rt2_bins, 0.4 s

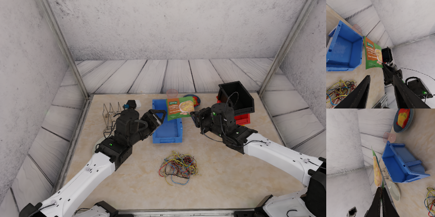R 371 -53 246, 77 49 -40, -34 -21 -92, 5. L 315 91 304, 74 -62 -26, -7 -46 88, 46. Camera -140 88 867, 66 -1 -75, -2 -100 0

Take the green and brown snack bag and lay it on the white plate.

0 128 128 126 127 130 128 255 128 128 128 128 128 128 126
